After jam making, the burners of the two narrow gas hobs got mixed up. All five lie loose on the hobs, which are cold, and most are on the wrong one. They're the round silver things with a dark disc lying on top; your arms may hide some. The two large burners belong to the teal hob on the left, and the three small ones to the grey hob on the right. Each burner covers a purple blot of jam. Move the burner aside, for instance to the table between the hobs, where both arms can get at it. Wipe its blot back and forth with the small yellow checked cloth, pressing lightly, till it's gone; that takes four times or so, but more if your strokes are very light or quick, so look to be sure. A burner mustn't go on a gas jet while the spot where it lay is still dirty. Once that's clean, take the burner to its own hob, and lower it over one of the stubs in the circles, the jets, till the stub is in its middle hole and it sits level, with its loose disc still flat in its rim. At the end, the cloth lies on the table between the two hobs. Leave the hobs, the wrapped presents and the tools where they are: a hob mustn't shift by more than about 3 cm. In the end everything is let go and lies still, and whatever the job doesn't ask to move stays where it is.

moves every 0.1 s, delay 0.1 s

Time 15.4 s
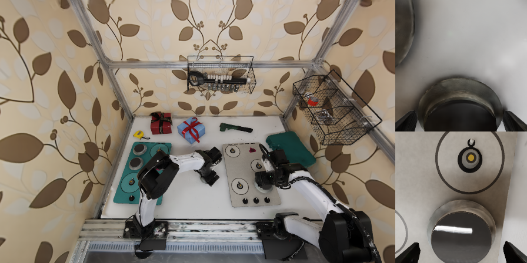C551 R588702338501597526600497508093 L513716350511599511570500429093

R500517502 L492431504502483498500
R500509503 L481432504502482498500
R500505503 L456452504500480500500
R500505500 L437470506499478501500
R500505498 L420484510499475502500
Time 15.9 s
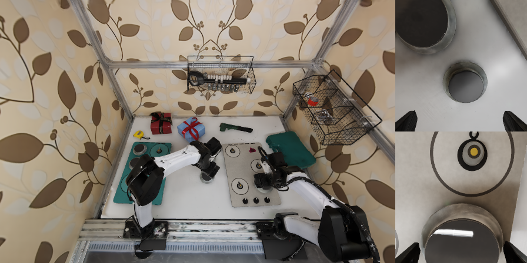C551 R588706338501596527600497508093 L509696352512598516582499443093

R500506497 L415491510499474502500
R500505497 L417493511500475501500
R500503498 L419492512501476500500
L420492513502477500500
L421492512502478500500
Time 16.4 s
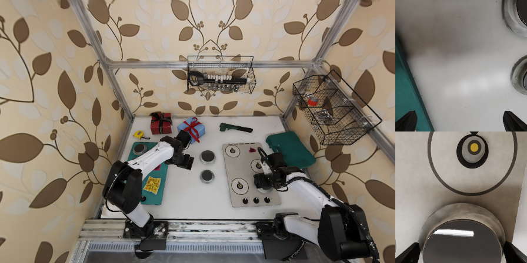C551 R588708338501597526600497508093 L475694358504598517597500477093

L422493512502479500500
L423493512502480500500
L423494511502481499500
L425494512502481499500
L426494514502482499500
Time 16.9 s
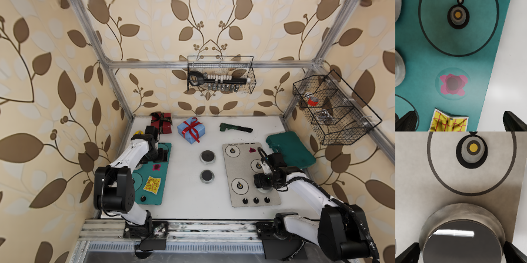C551 R588708338501597526600497507093 L441694363496598518599502513093

L427494518503482499500
L436497517502488499500
L445501515502493499500
L466505513
L482509510503502499500
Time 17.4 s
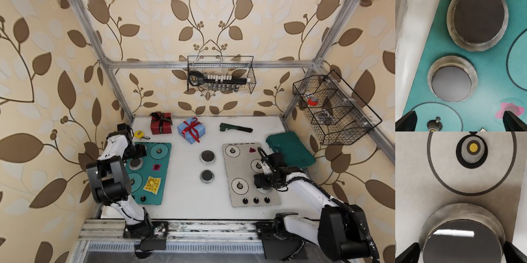C551 R588708338501597526600497507093 L413695367491598516593502537093

L494505508503503499500
L498501507503503499500
L498500503502502499500
L499501501
L499501501
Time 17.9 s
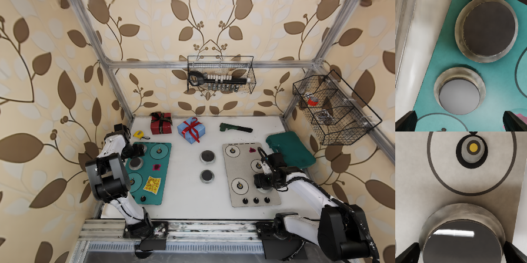C551 R588708338501597526600497507093 L410697370491598518594502535093

hold
hold
hold
hold
hold
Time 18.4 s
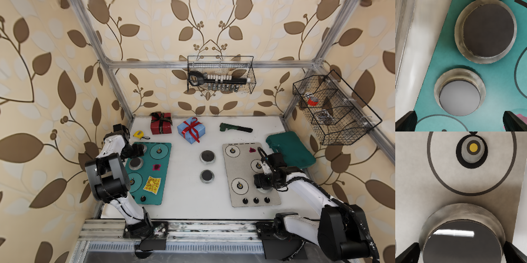C551 R588708338501597526600497507093 L409697370492598519594501534093

hold
R500500500499500500478 L500508499500500500488
R500500500499500500478 L499516499499499500488
R500501500499500500488 L499524499499499500493
R501501499499500500493 L498528501
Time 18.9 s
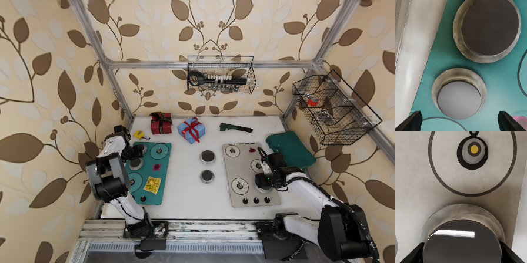C551 R588708338501596526600498507079 L410700369493598517594500534082

R500492499499498500493 L498524502
R500483499499495500493 L497517504
R488472501499491500490 L496507506503499501500
R478462507501488500490 L496501506503499501500
R455464513504484501490 L497499505
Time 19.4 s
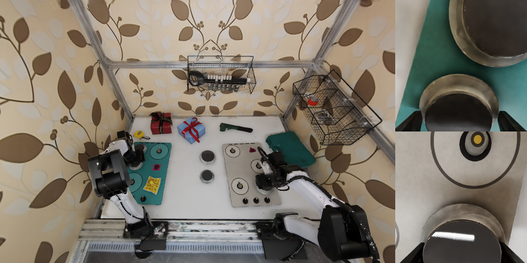C551 R587705336500598522599497512079 L410708368494599516594500534082

R439474514504483501504 L497499505
R427486512502482501500 L499499503
R424491514502484501490 L499500501
R422489519504485501490
R419487524506485503490
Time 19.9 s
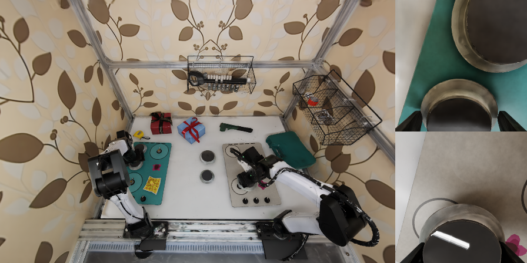C551 R560700338494598518591498542079 L409708369493598518594500535082

R416487526507485504504
R415487525507484505500
R414488523507483505490
R414488521506482505490
R413488520505481504490
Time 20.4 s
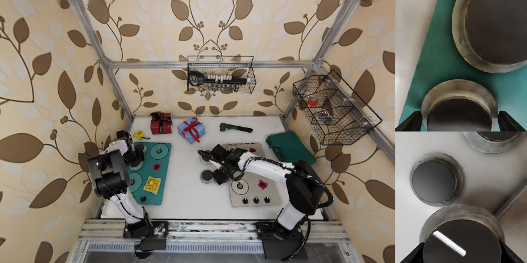C551 R528700344489598517578498563079 L409708369493598518594500535082

R414488517504479504504
R418491514503479503500
R424493510502479502490
R440506507501485501490
R454518503500491501490
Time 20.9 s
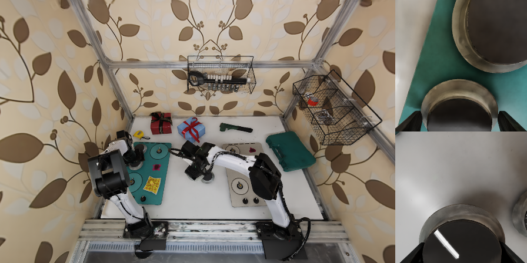C551 R494701352483597517560497580079 L409708369493598518594500535082

R475529500500495500504
R485532500
R488522503502498503490
R488514504503499505490
R487505504503499506490
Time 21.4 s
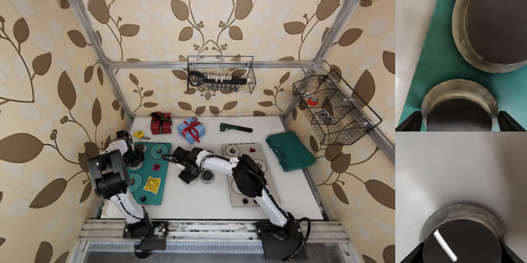C551 R488713351486598514556496583079 L409708369493598518594500535082

R489502503502499505504
R492502501501499503500
R494502500501499502490
R495502500
R495502500
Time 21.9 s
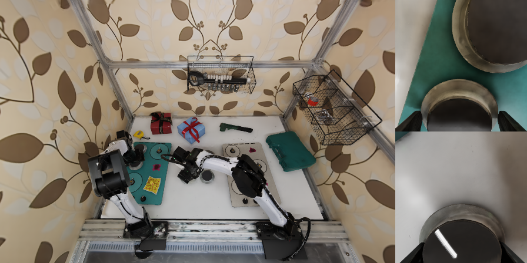C551 R486714352483597516556497583079 L409708369493598518594500535082

R495502500501499502504
R497502499
R498502498500499500490
R500502498
R501502498
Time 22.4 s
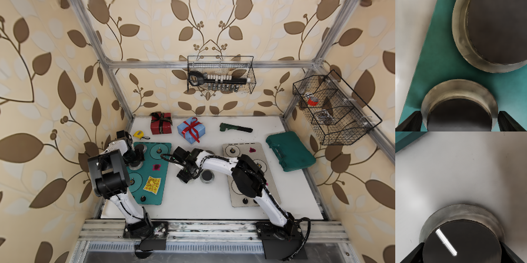C551 R484714353481597517556497583079 L409708369493598518594500535082

R501502498499499499504
R501502498
R501502498499499499490
R501502498
R501502498
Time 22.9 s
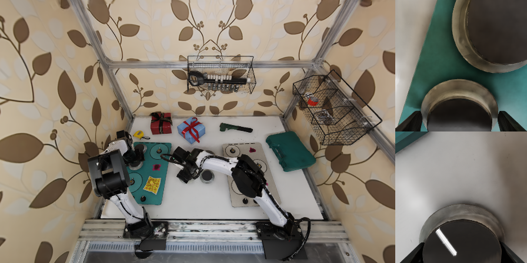C551 R484714353480597517555496583079 L409708369493598518594500535082

R501502498499500499504
R501501498
R501501498499500499490
R501501498
R501501498
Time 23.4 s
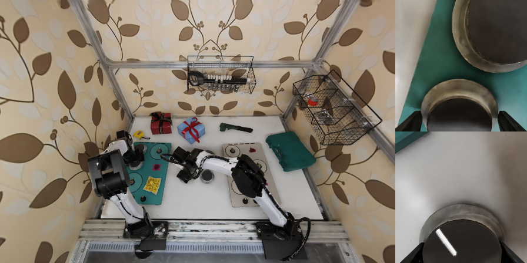C551 R484714353480597517555496583079 L409708369493598518594500535082

R500501499499500500504
R500501499499500500516 L500500500500500500473
R500501499499500500516 L500500500500500500473
R501501499500500500511 L500500500500500500486
L500500500500500500493
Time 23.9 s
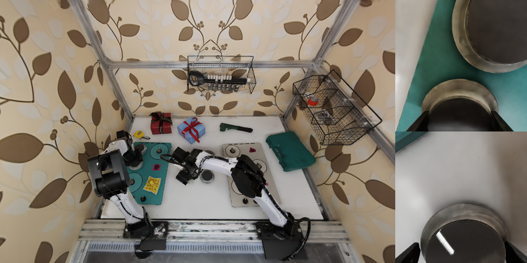C551 R484714352481597516554497584093 L409708369493598518594500535063

L500500500500500500493
L500500500500500500493
R502492501500502500500
R502484501500504500500
R506468501500507500500 L501491500500503500490
R509451502500509500500 L501483500500507500490
R521444505502511502500 L506468498500512500490
R531439508504513504500 L511453497501517500490
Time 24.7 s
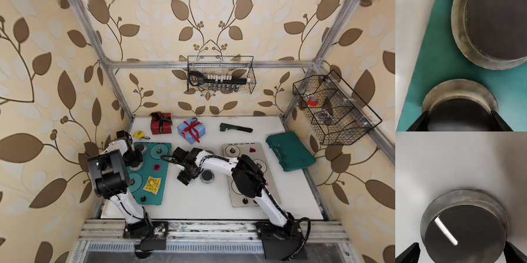C551 R488712350486598512558498582093 L410708368494599516594500533062

R551446509505515505500 L526449494504521501490
R565456511505516505500 L540451490506524501490
R573467513505518504500 L559464481505528500490
R570471515506518505500 L573480473503531499490
R566472515507517506500 L577490467501532499490
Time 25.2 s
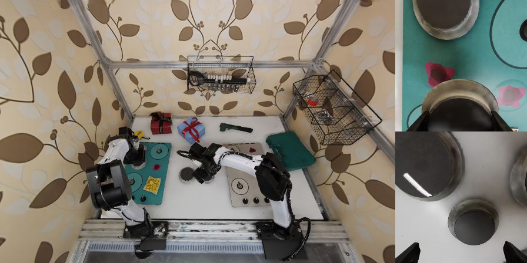C551 R512703347492599510570498571093 L422696363498598517600501509062

R566472515508516506500 L576491468502532499490
R567473515509516506500 L574489472504531499490
R568475514508515505500 L573488473505530499490
R561478513508513504500 L573489472505530499490
R554480512508511503500 L572490471504528498490
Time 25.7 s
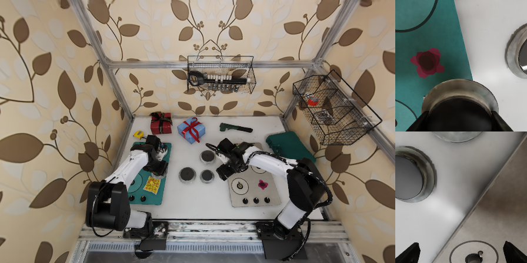C551 R543699348495599512585498553093 L453695348506599514594500465062

R539482510508507503500 L571491470504527498490
R529483508507504502500 L570492471504525498490
R515484508507501502500 L570492470504525498490
R507485507506500502500 L571492472504524498490
R502486506506500502500 L573491475504524497490
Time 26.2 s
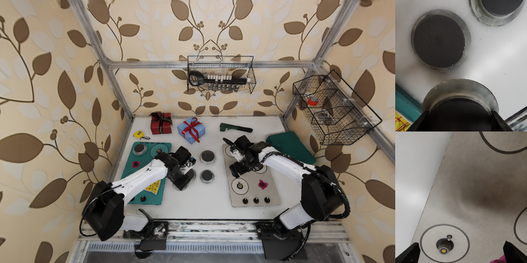C551 R557698349496599514589497545093 L482696332511599509571498429062

R501486506506500502500 L577489479505524496490
R501486506506500502500 L571494483505519495490
R502486506506501502500 L564501486505514494490
R502488506506501502500 L547518492505507494490
R502492505504501501500 L536530497505502494490
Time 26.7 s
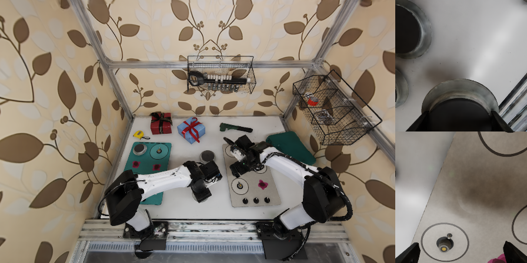C551 R557696350494598516589498545093 L506699321512599504546498411062

R501497504 L525534502505500494490
R500500503 L518536504504499495490
R499500502 L516525506505500494490
R499500502 L518514507505500493490
R499500502 L518503506505500492490
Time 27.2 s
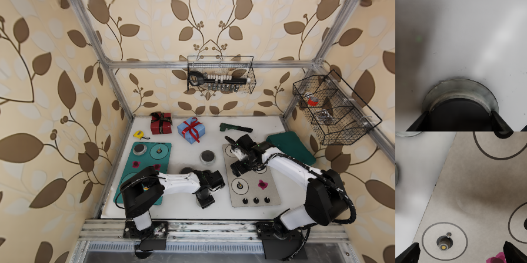C551 R557694350493598518589498545093 L510714319511599505546499411062

R499500502 L514501504504500494490
L509501502503501497490
L507501500502501498490
L506501500
L506501500
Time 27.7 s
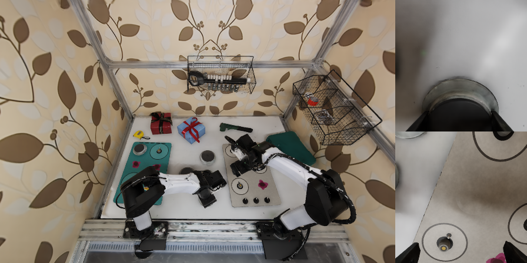C551 R557694351493598519589498545093 L513715321516598507546499411062

L505501499
L503501499
L502501499
hold
hold
L501501499500500500519
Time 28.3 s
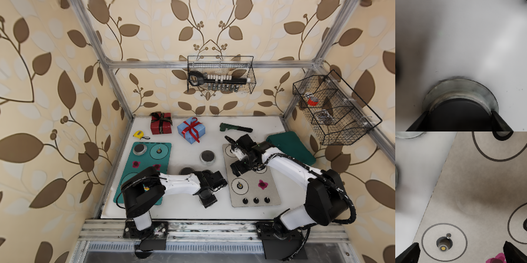C551 R557694351493598519589497545093 L514715321517598509546500411062

L501501499500500500519
L500501499500500500514
L497500500
L497500500
L497500500
L497492500499497501500
L497484500499495501500
L497465500499490501500
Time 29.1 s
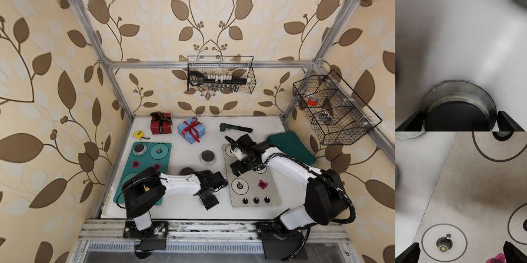C551 R557694351493598519589497545093 L514715321517598509546500411080

L498447501500485500500
L494436509502483498500
L487434514503483497500
L466450523502481499500
L450466532501479500500
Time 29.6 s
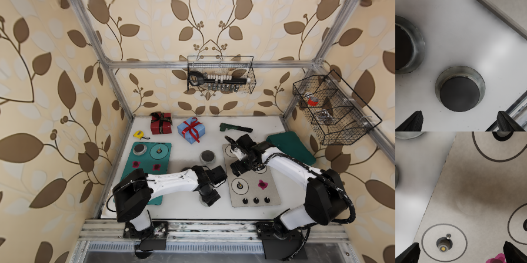C551 R557694351493598519589497545093 L512700322516598510560499420080

L438478541501477501500
L434485542501478501500
L433489541501479501500
L435489541502481500500
L437488541503482499500
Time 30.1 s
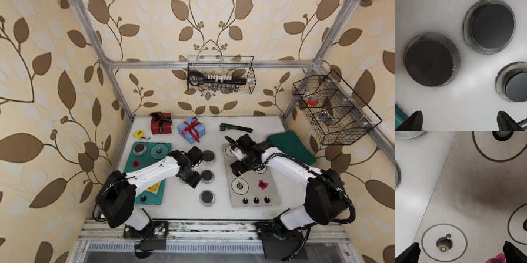C551 R557694351493598519589497545093 L488696340509599514584500446080

L438488542503483498500
L439488542503483498500
L440488544503483498500
L443488548504483499500
L442488549504483499500
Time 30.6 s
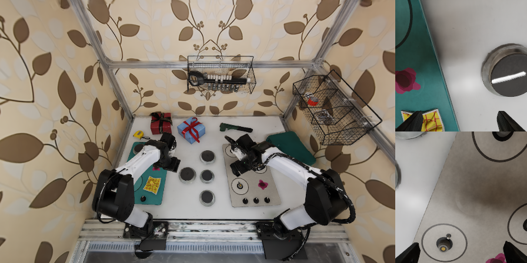C551 R557694351493598519589497545093 L463696354504599515596500474080

L442487549504483499500
L440487550505483499500
L440487550504482500500
L439488548504482500500
L439488547503481500500
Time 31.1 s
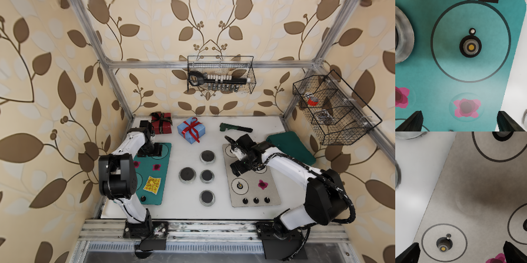C551 R557694351493598519589497545093 L435696376498599517600501506080

L438488544502480500500
L446491537502485500500
L454495530501490500500
L471501516500495500500
L483503510
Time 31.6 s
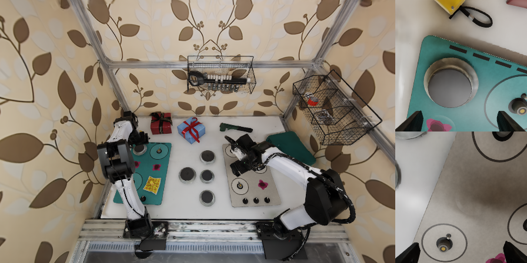C551 R557694351493598519589497545093 L414697391495598518597500526080

L493499503
L495493504
L495491504503501501500
L495490504503501501500
L495490504503501501500
L495490504503501501500
L495491504503501501500
L496491504503501501500
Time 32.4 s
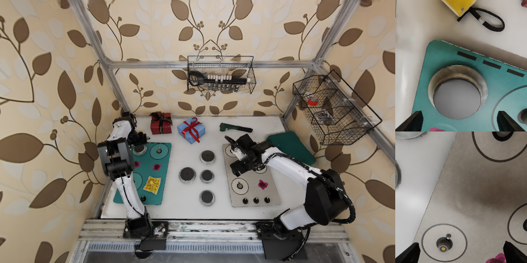C551 R557694351493598519589497545093 L411700393495599515596501528080

L498491505503500500500
L499492504
L500494503
L500496500
L500497500
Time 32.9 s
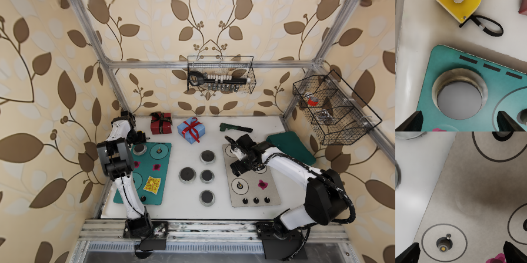C551 R557694351493598519589497545093 L410699394495598517596500528080

L500497500
L500497500
L500497500
L500497500
L500497500
L500497500
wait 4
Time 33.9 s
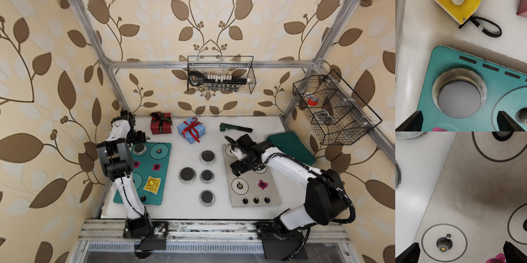C551 R557694351493598519589497545093 L410698394495598518596500528080

hold
L500507500
L500513500
L500522500
L500530499499500501500
L500531497
L499528499
L499522500
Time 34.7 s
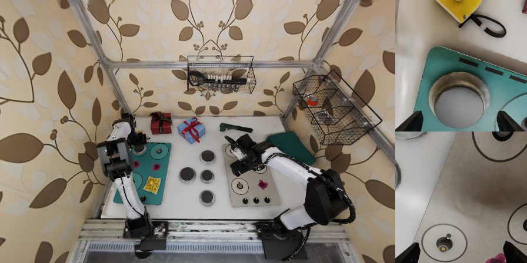C551 R557694351493598519589497545093 L410702394495598519596500528080

L500519499
L501519497
L501519495496500500500
L501519495496500500500
L501519494496500500500
